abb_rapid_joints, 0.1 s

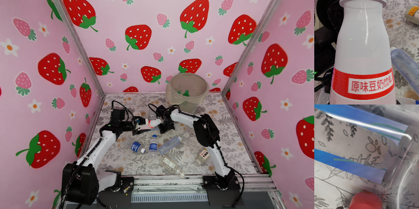R joints 41 132 102 -55 -8 10, 336 14 17, -2 17 -98, 51 -85 -16, 42. L joints -9 71 48 -22 55 62, 272 121 217, 26 -88 -40, -93 -12 -34, 52. Camera -118 62 883, 64 0 -77, -1 -100 -1
T_ROB_R: MoveAbsJ [41.2,132.0,102.2,-54.6,-8.0,10.1], vmax, fine, tool0;
T_ROB_R: g_MoveTo 41.8;
T_ROB_L: MoveAbsJ [-9.5,70.9,47.7,-22.4,55.3,62.2], vmax, fine, tool0;
T_ROB_L: g_MoveTo 52.3;

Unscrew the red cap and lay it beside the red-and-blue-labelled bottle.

T_ROB_R: MoveAbsJ [41.1,132.0,102.0,-55.1,-7.8,10.2], vmax, fine, tool0;
T_ROB_R: g_MoveTo 42.1;
T_ROB_L: g_MoveTo 42.0;
